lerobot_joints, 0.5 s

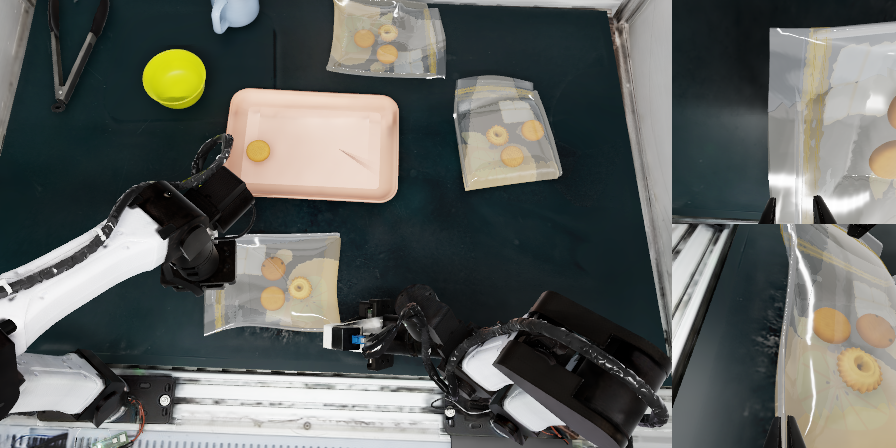R joints 52 90 3 54 -26 -31, 114 -34 24, 11 87 -48, 97 1 24, 2. L joints -39 86 55 -62 2 -43, 175 156 70, -7 0 -100, 9 -100 0, 20. Camera -23 -38 918, 33 1 -94, 3 -100 0
{"right_j1.pos": 52.2, "right_j2.pos": 90.3, "right_j3.pos": 3.4, "right_j4.pos": 54.5, "right_j5.pos": -26.2, "right_j6.pos": -31.4, "right_grip.pos": 2, "left_j1.pos": -39.4, "left_j2.pos": 85.7, "left_j3.pos": 55.1, "left_j4.pos": -61.9, "left_j5.pos": 2.2, "left_j6.pos": -43.5, "left_grip.pos": 21}

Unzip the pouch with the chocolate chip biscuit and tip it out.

{"right_j1.pos": 52.3, "right_j2.pos": 90.6, "right_j3.pos": 3.2, "right_j4.pos": 53.1, "right_j5.pos": -26.1, "right_j6.pos": -31.5, "right_grip.pos": 0, "left_j1.pos": -39.2, "left_j2.pos": 84.8, "left_j3.pos": 53.6, "left_j4.pos": -59.3, "left_j5.pos": 2.0, "left_j6.pos": -44.2, "left_grip.pos": 0}
